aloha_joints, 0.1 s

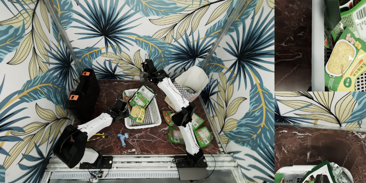R joints 34 133 150 -59 17 20, 521 -12 284, 74 15 -66, 14 -99 -8, 0. L joints -30 81 46 -18 -3 -42, 313 132 96, 52 -25 -82, 11 -93 35, 10. Camera -103 64 880, 62 -2 -78, -1 -100 2
[-0.530, 1.420, 0.795, -0.317, -0.054, -0.735, 0.12, 0.597, 2.329, 2.615, -1.028, 0.303, 0.356, 0.00]

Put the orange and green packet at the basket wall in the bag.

[-0.530, 1.420, 0.795, -0.317, -0.054, -0.735, 0.00, 0.602, 2.430, 2.616, -0.911, 0.235, 0.269, 0.00]
